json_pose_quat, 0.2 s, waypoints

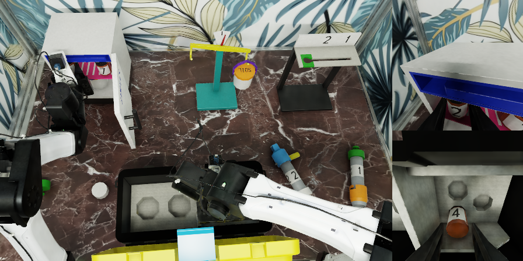R 154 -55 105, 8 0 -100, 6 -100 0, 48. L 542 345 171, 97 24 -5, 24 -97 -2, 37. Camera -3 -2 843, 45 0 -89, -1 -100 0
{"right": {"position": [0.154, -0.055, 0.105], "rotation": [0.000, -0.999, -0.030, -0.039], "gripper": 0.048}, "left": {"position": [0.542, 0.345, 0.171], "rotation": [0.091, -0.721, -0.082, -0.682], "gripper": 0.037}}

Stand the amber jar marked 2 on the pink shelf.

{"right": {"position": [0.155, -0.053, 0.101], "rotation": [-0.003, -0.999, -0.030, -0.031]}, "left": {"position": [0.548, 0.347, 0.162], "rotation": [0.091, -0.726, -0.081, -0.677], "gripper": 0.026}}
